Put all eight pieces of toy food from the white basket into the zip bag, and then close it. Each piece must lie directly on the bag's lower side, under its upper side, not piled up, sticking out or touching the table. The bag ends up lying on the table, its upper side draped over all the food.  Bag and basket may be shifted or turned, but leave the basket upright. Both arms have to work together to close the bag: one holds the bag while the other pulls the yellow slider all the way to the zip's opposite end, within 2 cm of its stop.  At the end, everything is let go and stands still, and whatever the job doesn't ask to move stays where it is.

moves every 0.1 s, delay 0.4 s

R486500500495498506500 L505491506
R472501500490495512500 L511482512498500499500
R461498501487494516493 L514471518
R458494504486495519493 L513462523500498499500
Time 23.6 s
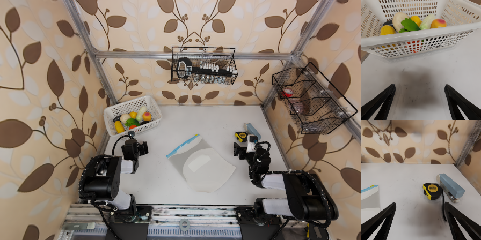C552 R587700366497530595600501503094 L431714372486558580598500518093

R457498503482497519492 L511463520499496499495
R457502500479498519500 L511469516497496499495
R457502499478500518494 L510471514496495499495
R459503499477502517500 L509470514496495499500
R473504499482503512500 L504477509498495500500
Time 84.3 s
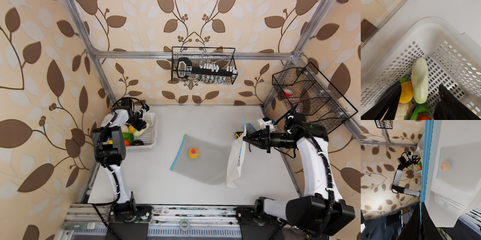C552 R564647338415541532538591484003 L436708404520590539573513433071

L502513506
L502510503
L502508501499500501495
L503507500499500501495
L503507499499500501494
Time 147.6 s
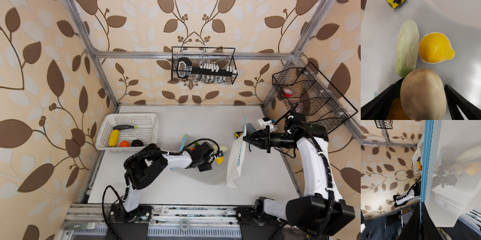C552 R564647338415541532538591484003 L536717351542579544519540410092

L491465483500500501500
L487453479499500501500
L476456485498497502500
L464467492497494503500
L455479498495491505500
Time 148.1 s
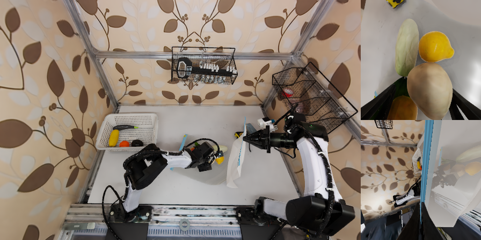C552 R564647338415541532538591484003 L535715350542580544519540410092

L461491499495492506500
L458497499495491506495
L455500498494490506495
L448497502495488506500
L456497501496490504500
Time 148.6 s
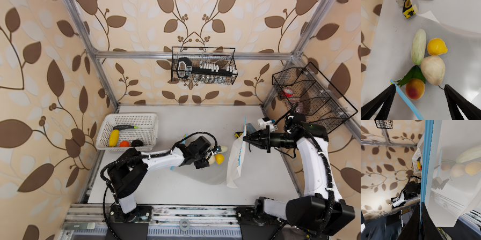C552 R564647338415541532538591484003 L527699350541579546524539411092

L457497500496490504500
L455499499495489505500
L449498501494487505500
L458499498495489504500
L458499497494489504495
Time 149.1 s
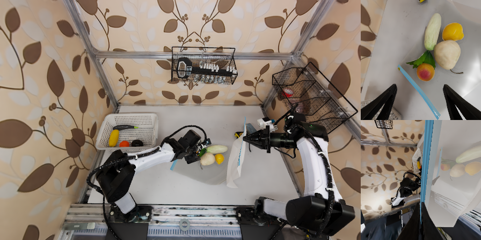C552 R564647338415541532538591484003 L514695354534581548533538413088

L456500497494489505495
L449499500493486505500
L459499497494489504500
L461496497495489503500
L460494498495488503500
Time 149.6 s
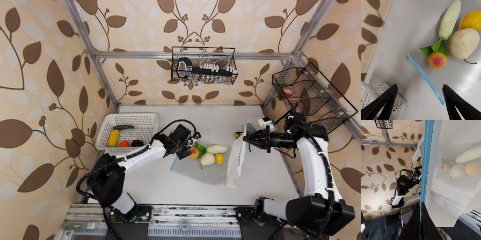C552 R564647338415541532538591484003 L500692359526583550544536418083

L454491502495485502500
L464491500496488502500
L465489500496488501495
L463488500496487501495
L455487503495484501495
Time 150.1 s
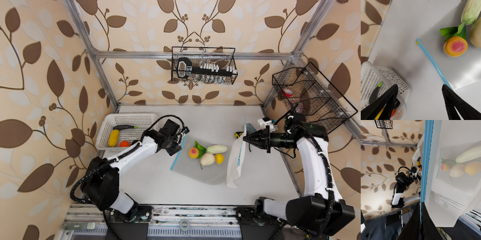C552 R564647338415541532538591484003 L484690363515586549556534424083

L465489500496488501500
L467489498496488501500
L465491498495487501500
L457489501495484501500
L466492499495487501500
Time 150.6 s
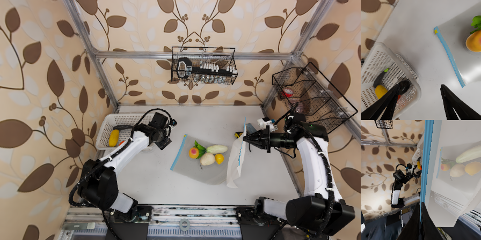C552 R564647338415541532538591484003 L469686368505587549568533435076

L468495498494488501495
L466498498492488501495
L458497501492485501500
L467500498492488501500
L470500497492488500500
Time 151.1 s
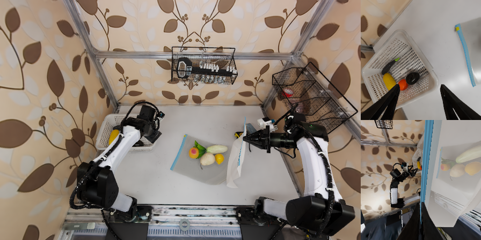C552 R564647338415541532538591484003 L456680371498587549578532446074

L468500498492488500500
L460497501492485500500
L469500498492488500500
L471500497492489499495
L469501497491488499495
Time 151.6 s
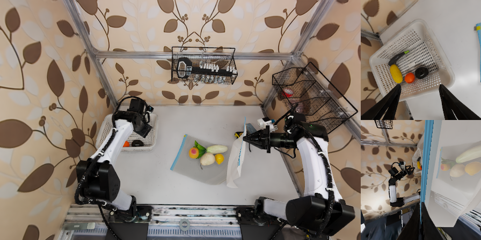C552 R564647338415541532538591484003 L442676376490589545586531459072

L461499499491486499500
L470502497492488499500
L471506495490489498495
L470509495489489498495
L461509499488486497500
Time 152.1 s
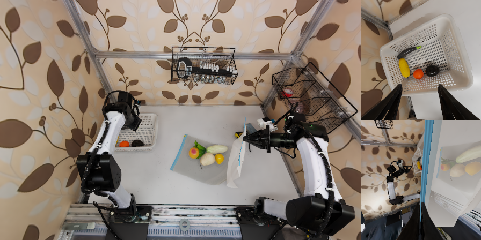C552 R564647338415541532538591484003 L427672381483590541592530473067

L471511495489489498500
L474518493487490496500
L476523491485490496500
L469527495484488495500
L476525492486490496500
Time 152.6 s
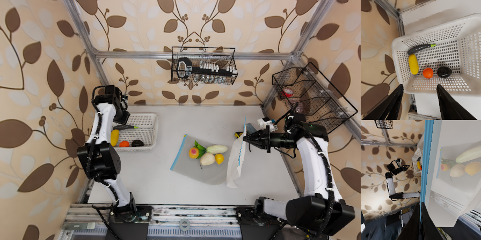C552 R564647338415541532538591484003 L411672386478592534595528486063

L482532488485492495500
L488535486484493494500
L486538489483492494500
L488535488485493494500
L494534485485494495500
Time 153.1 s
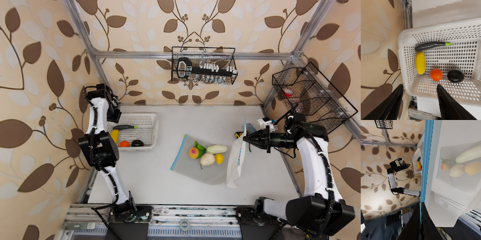C552 R564647338415541532538591484003 L400679388478595521597523494063

L500528484486496495500
L502524486488496496500
L501524486489497496500
L501522484489497496500
L501520485489497496500
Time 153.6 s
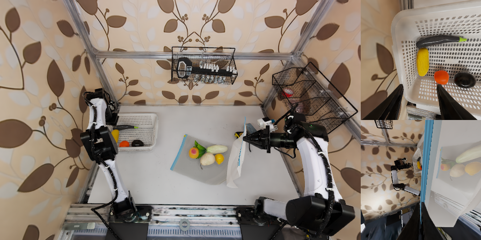C552 R564647338415541532538591484003 L394690389481598508598519498063

L502519485489497496500
L503518486490497496500
L504517485490497496500
L504515485490497497500
L504513485491497497500
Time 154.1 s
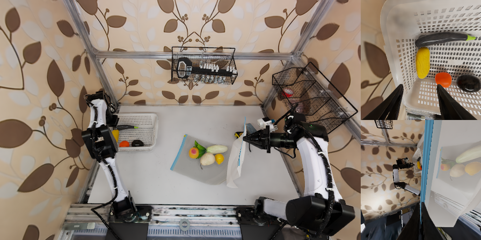C552 R564647338415541532538591484003 L393696389483598503599517499063

L504511485491498497500
L504509485492498497500
L504508485492498497500
L505508485492498497500
L505508485492498497500
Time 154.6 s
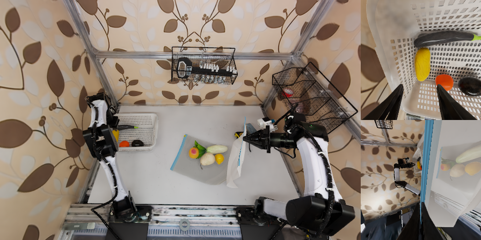C552 R564647338415541532538591484003 L392699389484599501599516499063

L505507487493499498500
L504505490495499499500
L502502494497499499500
L502502496
L501502498
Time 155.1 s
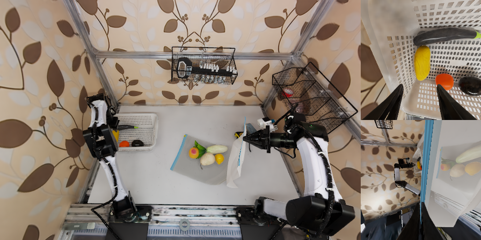C552 R564647338415541532538591484003 L393701387485599497599515500063

L500502499
hold
hold
L500503502507503501500
L500505504514505502500
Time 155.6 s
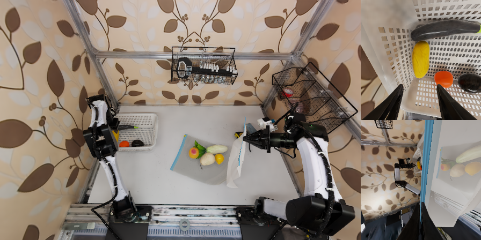C552 R564647338415541532538591484003 L393701386486599494599514501063

L500501508521507503500
L495484522531508505500
L491475533537509506500
L491477534537509506500
L489494533529508506500
L489505532522506505500
L489504531516504505500
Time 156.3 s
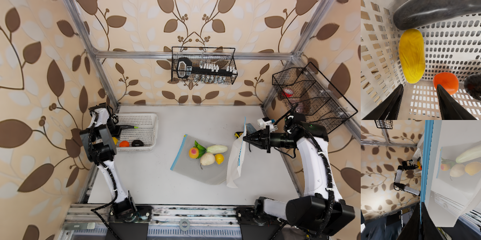C552 R564647338415541532538591484003 L395709380488599505599512497063

L490505527513503504500
L491509522510503503500
L493510516507503502500
L497507513506502502500
L500503513506502502500
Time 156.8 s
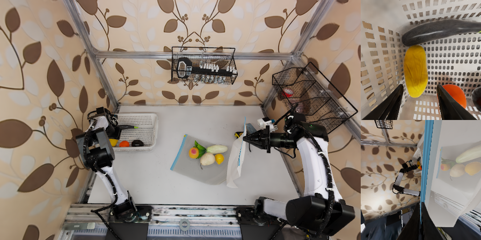C552 R564647338415541532538591484003 L393713386486596524599515496063

L502502512506502502500
L504503512505502502500
L503501511505502502500
L501503511504501502500
L501505511504501502500
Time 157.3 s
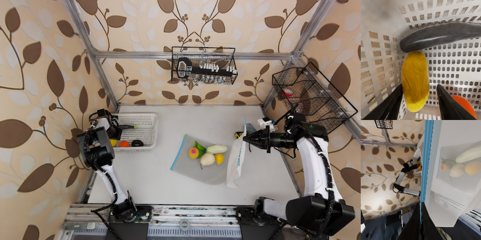C552 R564647338415541532538591484003 L393717387487596526599515496063

L500507511504501502500
L499506510504501502500
L498503510504501502500
L498501510504501502500
L498499510504501502495
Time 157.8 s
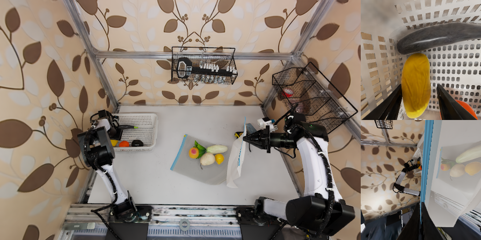C552 R564647338415541532538591484003 L394720388487595527599515495063

L499498510504501502495
L499498510504501502493
L499497510504501502493
L499497509504501502493
L499497508504501502493
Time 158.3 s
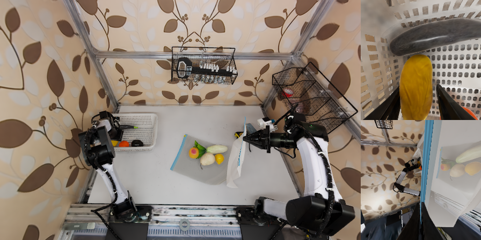C552 R564647338415541532538591484003 L394722388487595527599515495058

L499497506503501502493
L499498504502501501493
L500498502501501501493
L500498501501501501493
L500498501500500501493
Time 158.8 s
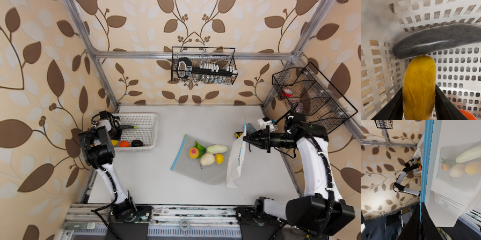C552 R564647338415541532538591484003 L393722390486595529599516495046

L500498500500500501495
L500498500500500500495
L500498500500500500506
L500498500
L500498500
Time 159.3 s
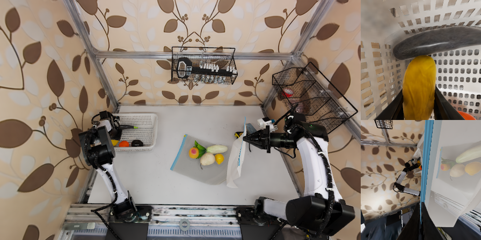C552 R564647338415541532538591484003 L393722390485594530598517495043

L500498500
L500498500
L500498500
L500498500
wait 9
L499498501
L499498501
L500498501
L500498501
L499498501
L499498501
L500499501
L500499502
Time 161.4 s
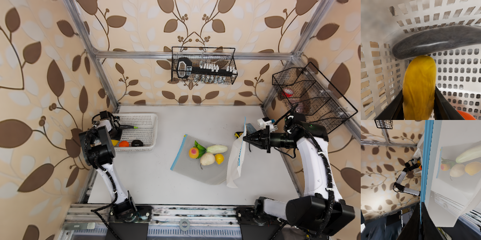C552 R564647338415541532538591484003 L393722390486594530599517495043

L500499502
L502482499
L505466496
L510445491
L515431489
L523429484
L528436478497498499500
L538449470495499498500
L544458466493500498500
L544472466493501498500
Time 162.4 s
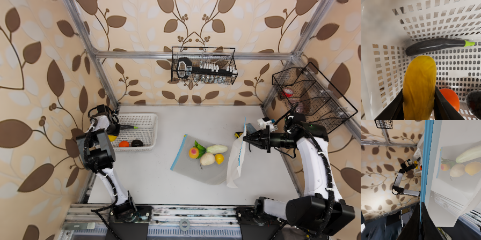C552 R564647338415541532538591484003 L397701389485593534598518494043

L541480470494502499500
L537487474495502499500
L524496479495500500500
L525503479495501500500
L529508478495503500500
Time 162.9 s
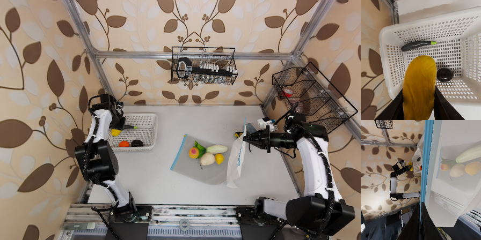C552 R564647338415541532538591484003 L414681381489593534598517488043

L535510476495505500500
L528507481496504500500
L527509482497504501500
L528513482497505501500
L534517480497507501500
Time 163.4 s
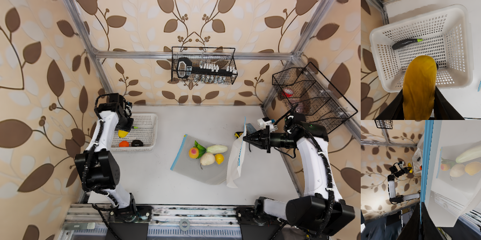C552 R564647338415541532538591484003 L428677374492594534597516479043

L527513486498505501500
L526512489499505501500
L527512490500505501500
L533515486499507501500
L527513490500506501500
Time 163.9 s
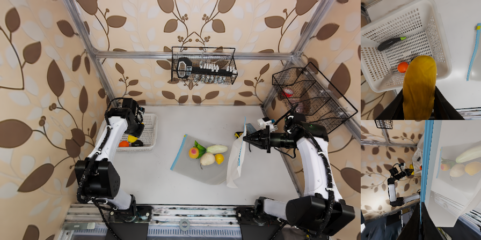C552 R564647338415541532538591484003 L443678367497595532593515466043

L526512491500506501500
L528513490500506501500
L534515487500508502500
L527514490500506501500
L525513491500506501500
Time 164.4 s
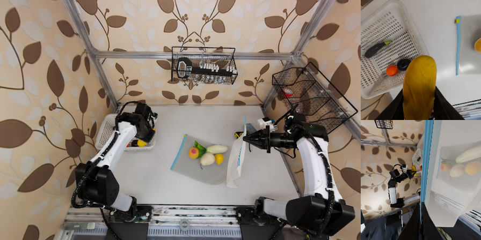C552 R564647338415541532538591484003 L455680362501595532588514455042

L527513491501506501500
L534514488501508501500
L527513490500507501500
L526513492500506501500
L527514492500506502500
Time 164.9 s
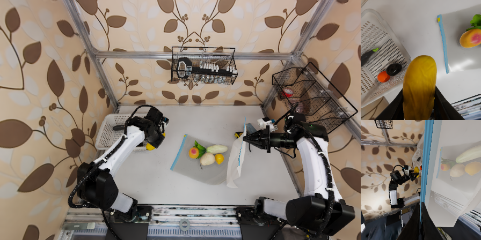C552 R564647338415541532538591484003 L468683357505595532581515443042

L535517488500508502500
L528518491499506502500
L527521493499505502500
L529522493499505503500
L536523490499507503500
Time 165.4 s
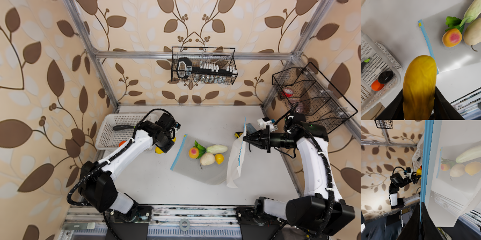C552 R564647338415541532538591484003 L483683351512594532571515431042

L529520492499505503500
L528517495500504502500
L531514497501504501500
L539514495501505501500
L533513496501504501500
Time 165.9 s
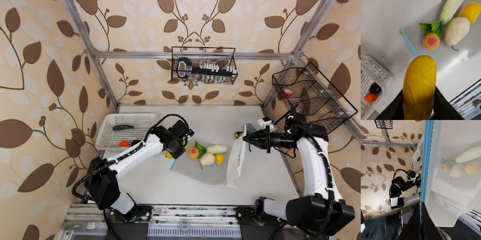C552 R564647338415541532538591484003 L497688344515595529560514421042

L532513496501503501500
L534513495501503501500
L540513494502504501500
L533514496501503501500
L532515495501502501500
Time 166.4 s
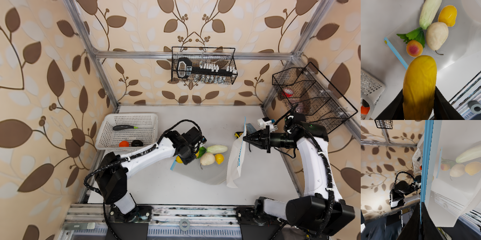C552 R564647338415541532538591484003 L508690339518595527552514416042

L533514495501502501500
L540515493501503501500
L532515494
L530521495501501501500
L529527495501500502500
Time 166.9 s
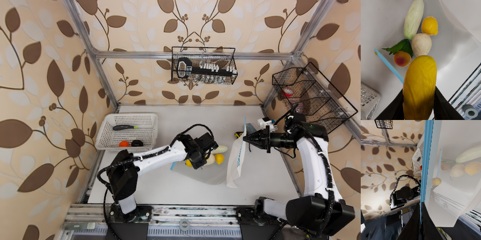C552 R564647338415541532538591484003 L522692335520594526545514412042

L534532495502500501500
L528542497
L517546499
L509545504502496501500
L502538506501496502500
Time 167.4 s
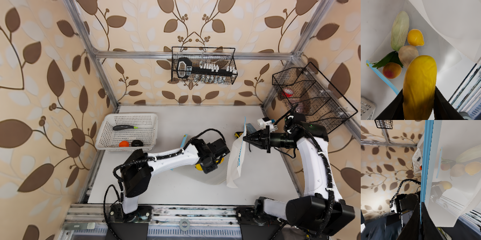C552 R564647338415541532538591484003 L535697330522594524539514409042

L500537505501496502500
L498535504501497502500
L496536503501497502500
L496535503501497503500
L496533503501497503500
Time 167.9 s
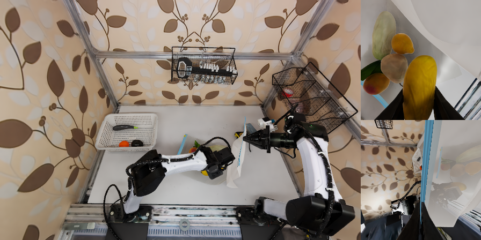C552 R564647338415541532538591484003 L541707328524594525538514409042

L496530503501497503500
L495527503501497503500
L494527504500497504500
L494527506500497504500
L493527506500498504500
